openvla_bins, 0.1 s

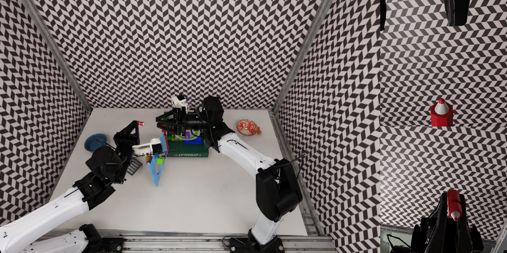R -104 -14 669, -100 2 -7, -5 51 86, 35. L -191 -3 668, 15 -81 57, -10 56 82, 12. Camera 870, 0 -64 -77

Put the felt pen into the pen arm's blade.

128 128 128 128 128 128 98 128 128 128 129 128 129 0
